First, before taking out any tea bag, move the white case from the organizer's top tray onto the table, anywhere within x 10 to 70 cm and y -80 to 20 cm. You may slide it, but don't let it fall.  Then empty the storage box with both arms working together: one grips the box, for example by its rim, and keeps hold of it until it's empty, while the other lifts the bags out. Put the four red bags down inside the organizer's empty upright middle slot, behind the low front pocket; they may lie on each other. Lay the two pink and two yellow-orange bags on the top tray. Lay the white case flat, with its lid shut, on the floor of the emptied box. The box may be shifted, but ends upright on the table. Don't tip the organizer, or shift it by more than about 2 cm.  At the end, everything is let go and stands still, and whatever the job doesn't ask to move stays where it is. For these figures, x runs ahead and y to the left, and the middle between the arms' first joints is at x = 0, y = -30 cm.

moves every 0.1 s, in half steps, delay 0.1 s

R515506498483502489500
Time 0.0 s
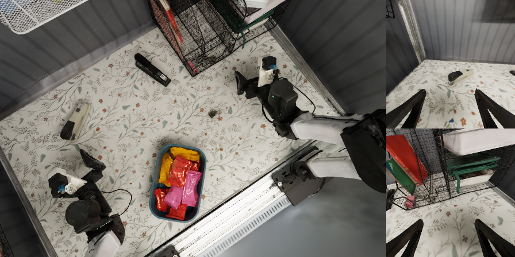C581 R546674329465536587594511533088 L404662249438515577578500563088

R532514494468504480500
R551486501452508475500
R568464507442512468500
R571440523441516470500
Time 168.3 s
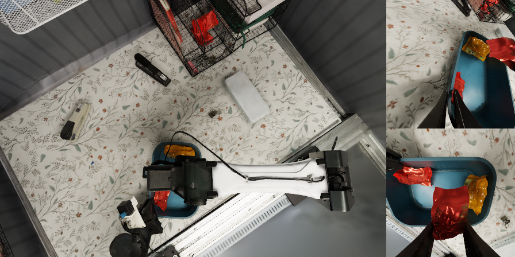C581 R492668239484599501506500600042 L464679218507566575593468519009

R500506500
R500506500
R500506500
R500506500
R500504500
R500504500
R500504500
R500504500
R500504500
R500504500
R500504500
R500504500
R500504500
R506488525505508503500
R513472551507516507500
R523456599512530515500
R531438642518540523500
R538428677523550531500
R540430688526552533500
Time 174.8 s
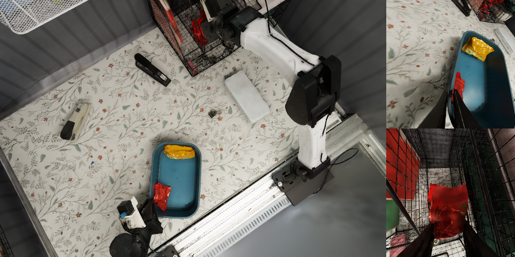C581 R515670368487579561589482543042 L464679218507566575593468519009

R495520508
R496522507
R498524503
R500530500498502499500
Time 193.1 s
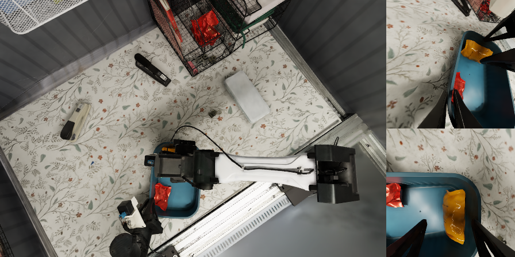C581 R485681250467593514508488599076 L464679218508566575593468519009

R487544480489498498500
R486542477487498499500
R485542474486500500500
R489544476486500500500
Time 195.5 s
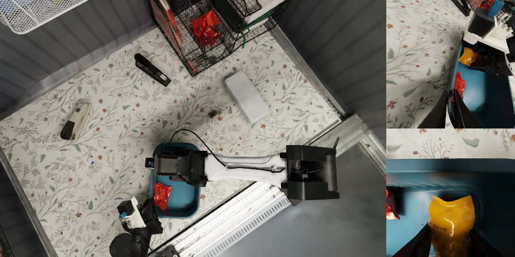C581 R484693245468595503508500600048 L464679218508566575593468519009

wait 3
R506480501499500497500
R513462499500500493500
R517438499501500491500
R520416498501500491500
R516400501499500497500
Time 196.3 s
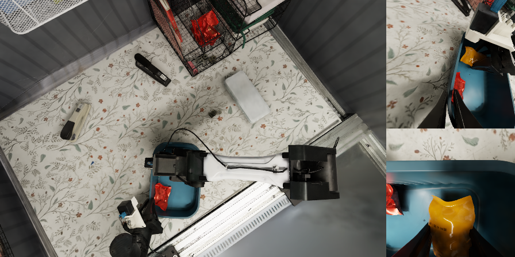C581 R485688245473596502508500600048 L464679218508566575593468519009

R509390501501500503500
R497396501500500507500
R491406499501500510500
R497436501501500506500
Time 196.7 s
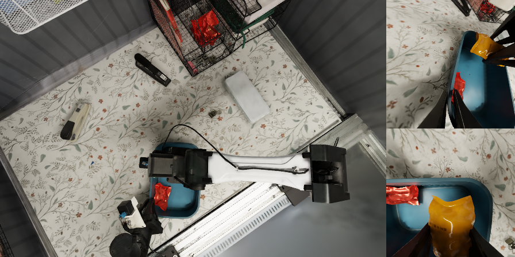C581 R483675245470595502508500600048 L464679218508566575593468519009

R504458500
R510472499
R507474500
R503474499
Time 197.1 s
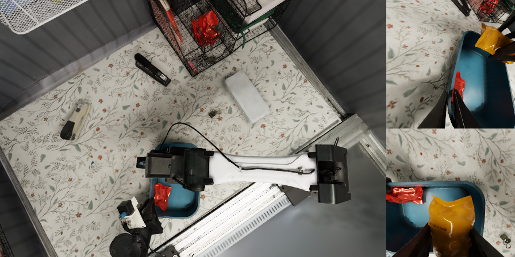C581 R483673245471596502508500600048 L464679218508566575593468519009

R500472500501500506500
R498474499500500507500
R497478501501500506500
R497488501
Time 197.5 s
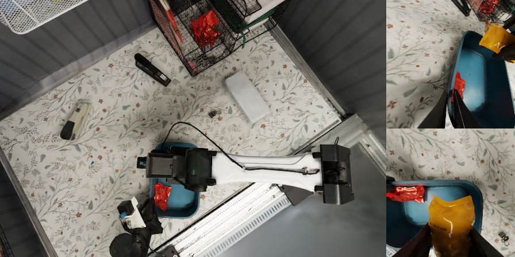C581 R483669245469595503508500600048 L464679218508566575593468519009

hold
R501506498
R501506498
R501506498
R501506498
R501506498
R501506498
R501506498
R502506501
R502506501
R502506501
R502506501
R502506501
R502506501
R502506501
R502504501
R514492523501508503500
R527478543501518506500
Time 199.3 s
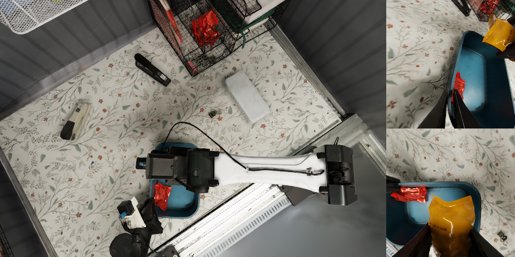C581 R483669245468595502507500600048 L464679218508566575593468519009

R554450579503530514500
R569416609507542526500
R585396631511548531500
R591394637511552531500
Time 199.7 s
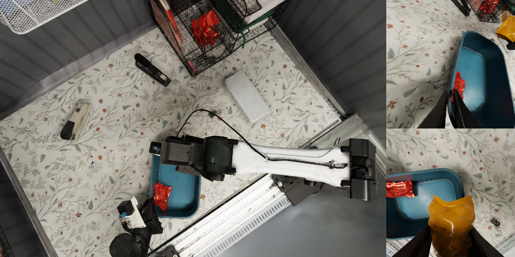C581 R495663259465593510525499597048 L464679218508566575593468519009

R597404636510552525500
R601416632509552520500
R605422630509550513500
R610426626506550509500
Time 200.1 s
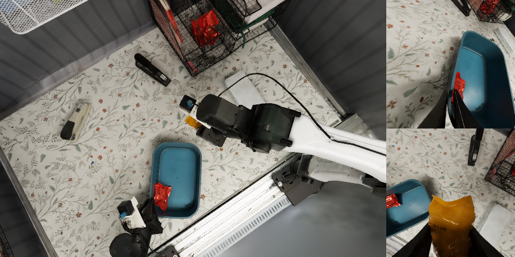C581 R510648281459587526552499585048 L464679218508566575593468519009

R608424629505554508500
R604412636507554511500
R603400637514556516500
R605402634514556518500
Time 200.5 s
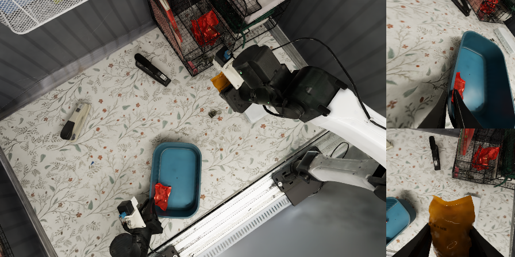C581 R527638305466585541577500564048 L464679218508566575593468519009

R604404636521554520500
R601404644526552523500
R600418657530552524500
R600426669535556524500
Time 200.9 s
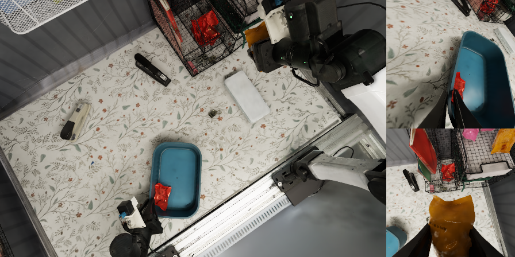C581 R545626328475577559593502537048 L464679218508566575593468519009

R567452665531554519500
R535470659527554517500
R487482652524544515500
R458488646520538513500
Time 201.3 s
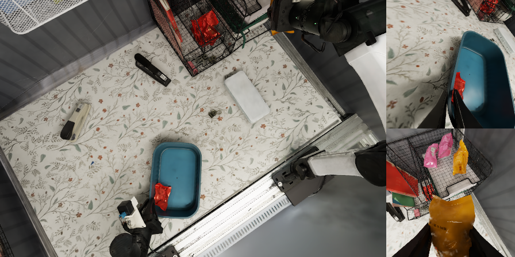C581 R553626352488571569599506511048 L464679218508566575593468519009

R447482637521526511500
R447478627520518510500
R458486613517512506500
R463496604514508504500
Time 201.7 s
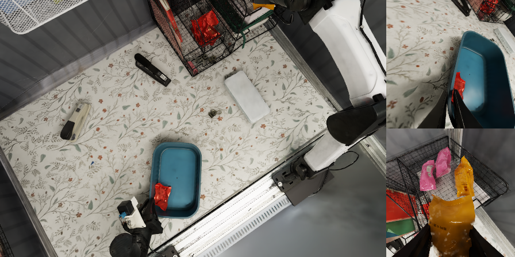C581 R544627374493566574600509501048 L464679218508566575593468519009

R466508585512506503500
R466514573511504505500
R477522545506502501500
R486522526503502499500
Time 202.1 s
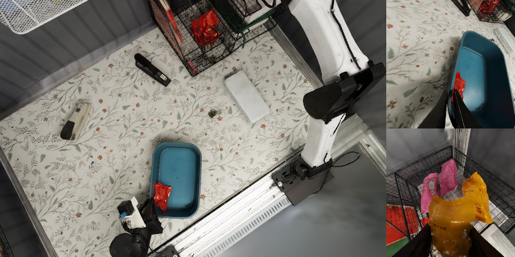C581 R539632385494565576600510500048 L464679218508566575593468519009

R494508513
R497496512506502501500
R498494511506502501500
R496494510506502501500
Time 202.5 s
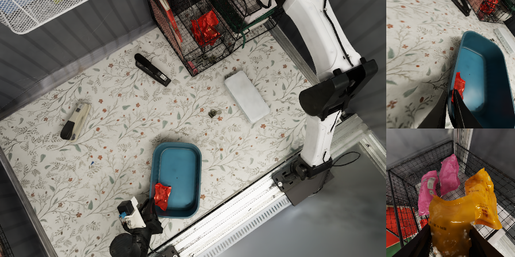C581 R539634386494566575600509500048 L464679218508566575593468519009

R496494510506502501514
R498492511506500501514
R496492510506500501509
R497496508
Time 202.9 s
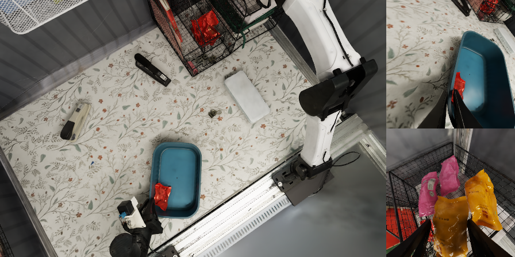C581 R538634387494564577600510500061 L464679218508566575593468519009

R500500504
hold
R502468497504500500500
R506432494510500504500
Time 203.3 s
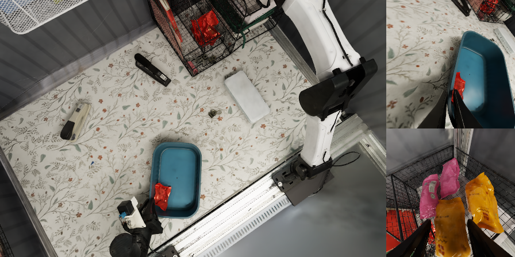C581 R538633387494563577599510499061 L464679218508566575593468519009

R525430457504498500500
R543444416497498498500
R545458353485478486500
R534430318486460484500
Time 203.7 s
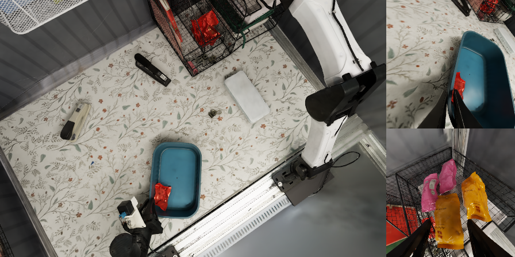C581 R542631377495567574600507500061 L464679218508566575593468519009

R517428296489428479500
R504450286487404475500
R483494294488386471500
R465522311490376470500
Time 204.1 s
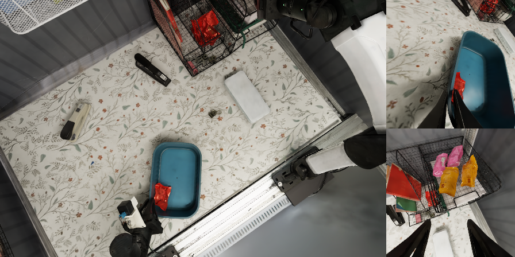C581 R546621346477571567593497536061 L464679218508566575593468519009

R433544317495366473500
R406552311498360480500
R373552303502354489500
R358548300502352497500
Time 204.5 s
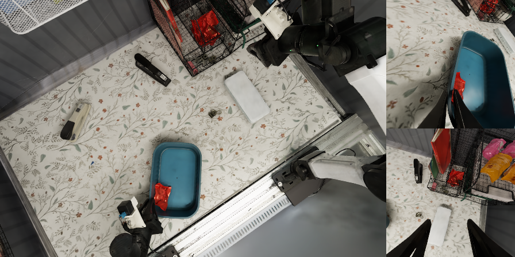C581 R535631319451578540552489584061 L464679218508566575593468519009

R353550304501352503500
R356552308497352508500
R359564310491354511505
R364572311485356512505
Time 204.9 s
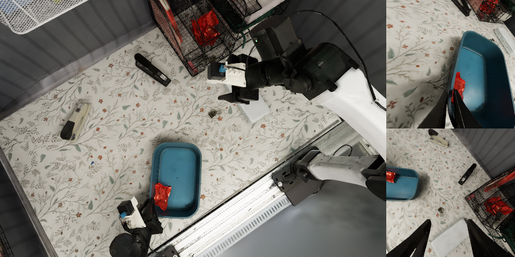C581 R512641292438578497481489598063 L464679218508566575593468519009

R367564313483360523500
R369548317482366536500
R391554316476378539500
R413564316471390536500
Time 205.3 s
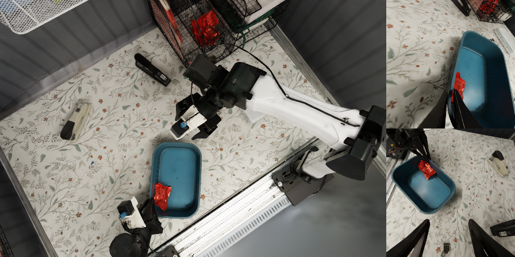C581 R489657265451572452424491564066 L464679218508566575593468519009

R447558347472416525500
R469542379472438518500
R490506433478466512500
R498480466482482510500
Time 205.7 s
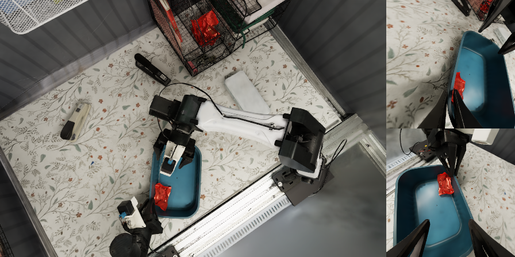C581 R480671245468564431406487531066 L464679218508566575593468519009

R508470484483492504500
R508470486485496502500
R510474487485498498500
R512476489485498498500
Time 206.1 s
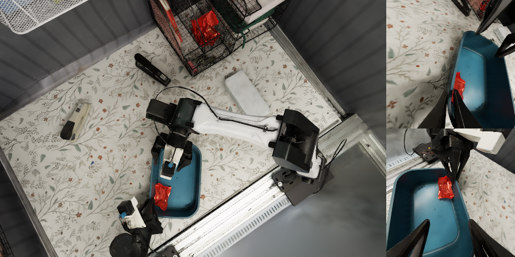C581 R480670244467562429406484529066 L464679218508566575593468519009

R511478490486498496500
R510484495490500496500
R509492496493500496500
R507500500
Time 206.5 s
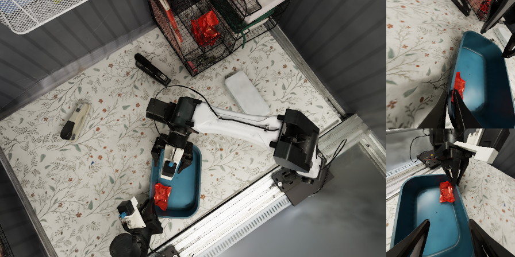C581 R481667243468559425405486529066 L464679218508566575593468519009

R504500500
hold
hold
hold
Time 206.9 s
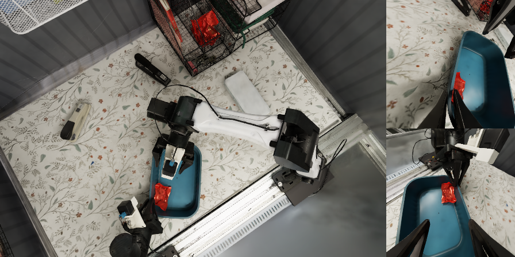C581 R481667243469558425405487529066 L464679218508566575593468519009

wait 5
R498514485507502488500
R498526466512504477500
R490538451514504471500
R483544440512502470500
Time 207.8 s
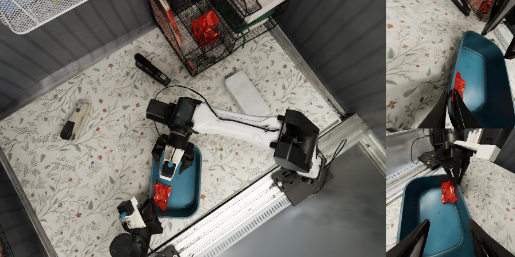C581 R481668240472562427405492530066 L464679218508566575593468519009

R475550449508502479500
R474550462507504488500
R479550470506506494500
R481548469506504499500
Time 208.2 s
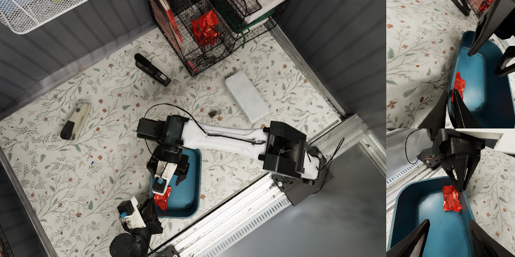C581 R478674233477566428404499529066 L464679218508566575593468519009

R488554466
R493556465503502495500
R493554470
R492548471
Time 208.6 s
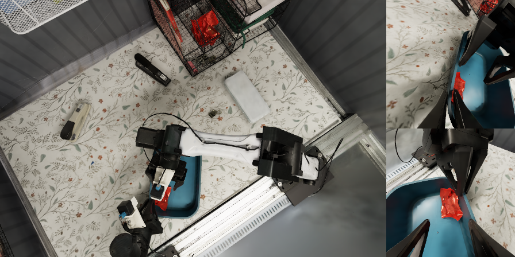C581 R476679228478566428404499529066 L464679218508566575593468519009

R494544472
R496544472
R501544472
R507544474
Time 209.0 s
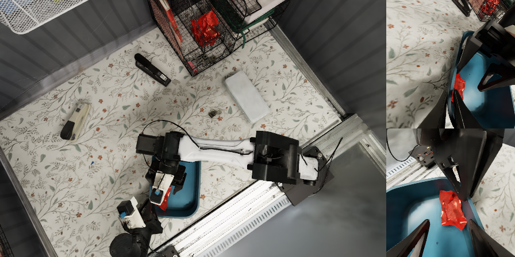C581 R476683224478566428404500529066 L464679218507566575593468519009

R511540474
R513534475
R511526474
R511520474
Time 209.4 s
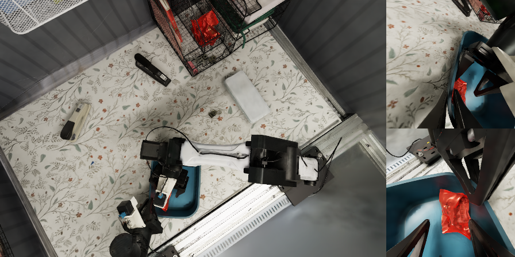C581 R478689221479566428405501530066 L464679218507566575593468519009

R516516475
R521514473
R531514472504498498500
R540516473504498493500
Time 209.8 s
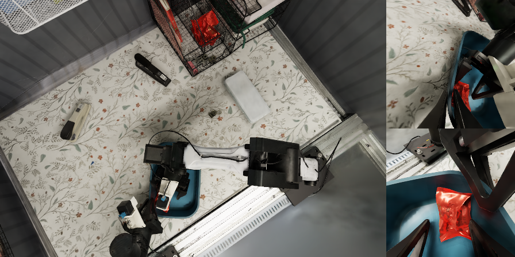C581 R479691219477565428405498530066 L464679218507566575593468519009

R536512480504498493500
R532512482504500490500
R527512484504500490495
R526512485504500490495
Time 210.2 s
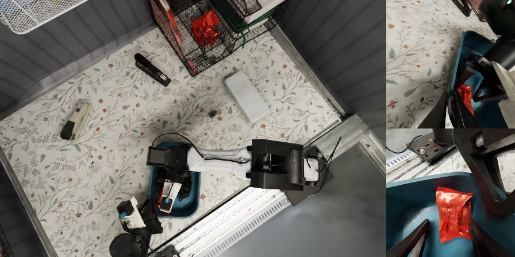C581 R480691218476565428404497529064 L464679218507566575593468519009

R526510485504500490490
R527510486505500489490
R524510489505500489490
R516510493504500490490
